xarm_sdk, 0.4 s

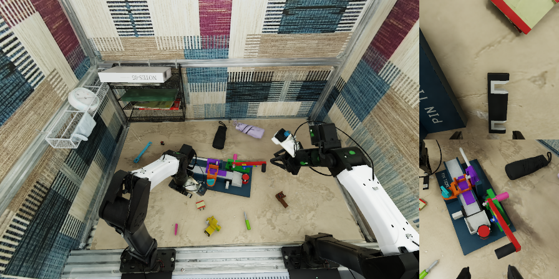R 281 -175 267, 44 59 -68, 79 -61 -1, 32. L 280 187 47, 5 -1 -100, -87 50 -5, 39. Camera -109 69 863, 63 0 -78, -2 -100 -1
right.set_servo_cartesian([281.0, -175.4, 266.9, -178.7, -47.3, 51.2])
right.set_gripper_position(304)
left.set_servo_cartesian([279.9, 186.5, 46.8, -177.3, 0.8, -119.8])
left.set_gripper_position(374)

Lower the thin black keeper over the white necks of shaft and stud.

right.set_servo_cartesian([281.0, -175.4, 266.4, -178.7, -47.3, 51.2])
right.set_gripper_position(309)
left.set_servo_cartesian([274.7, 189.0, 19.5, -179.1, 0.5, -119.3])
left.set_gripper_position(376)
